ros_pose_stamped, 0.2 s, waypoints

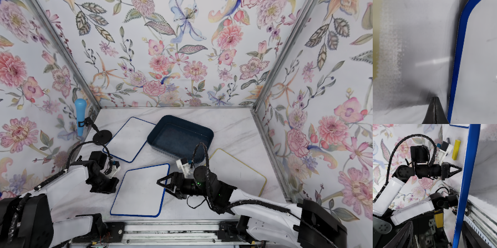R 135 30 186, 13 96 -24, -6 -23 -97, 61. L 168 293 13, -3 -15 -99, -14 -98 15, 0. Camera -62 -58 794, 64 -1 -77, -1 -100 0
right_pose: {position: {x: 0.1354, y: 0.0297, z: 0.1859}, orientation: {x: -0.785, y: 0.063, z: -0.034, w: 0.616}}
right_gripper: {position: 0.0609}
left_pose: {position: {x: 0.1675, y: 0.2932, z: 0.0134}, orientation: {x: 0.995, y: -0.069, z: -0.012, w: 0.074}}
left_gripper: {position: 0.0000}

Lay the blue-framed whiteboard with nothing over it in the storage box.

right_pose: {position: {x: 0.1363, y: 0.0306, z: 0.1908}, orientation: {x: -0.779, y: 0.060, z: -0.037, w: 0.623}}
left_pose: {position: {x: 0.1703, y: 0.2943, z: 0.0154}, orientation: {x: 0.995, y: -0.068, z: -0.006, w: 0.068}}
